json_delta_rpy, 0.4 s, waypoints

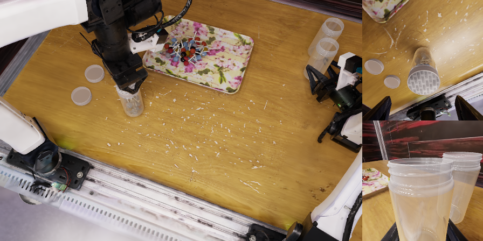R 495 -269 44, 70 71 -1, 71 -70 -2, 55. L 216 172 161, -1 0 -100, -59 -81 0, 80. Camera -97 -81 735, 40 15 -91, 34 -94 0

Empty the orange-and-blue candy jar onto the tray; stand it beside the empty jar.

{"right": {"position": {"x": -0.9, "y": 0.9, "z": -0.4}, "rotation": {"roll": 0.2, "pitch": 0.2, "yaw": 0.1}, "grip": 0.22}, "left": {"position": {"x": 0.1, "y": -0.1, "z": 1.0}, "rotation": {"roll": -0.2, "pitch": -0.3, "yaw": 0.0}, "grip": 0.87}}
